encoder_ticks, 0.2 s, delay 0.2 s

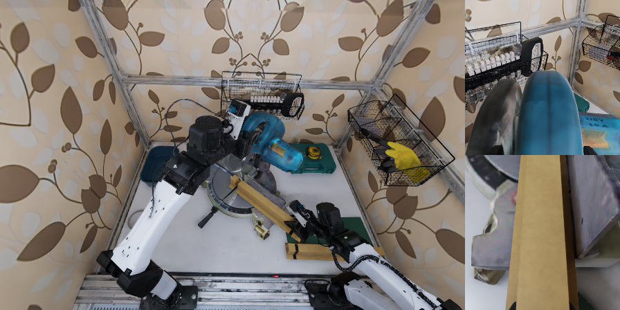R joints 20 53 26 -16 -20 -18, 239 -154 114, 52 57 -64, 73 -68 0, 30. L joints -35 89 115 -37 8 1, 351 34 503, 72 -67 -18, -68 -74 1, 53. Camera -92 96 909, 65 -2 -76, -1 -100 2
2275,2653,2346,1864,1815,1838,30,1652,3056,3358,1624,2135,2056,53

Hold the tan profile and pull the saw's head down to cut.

2273,2566,2338,1807,1805,1843,10,1706,2896,3238,1594,2198,2074,54
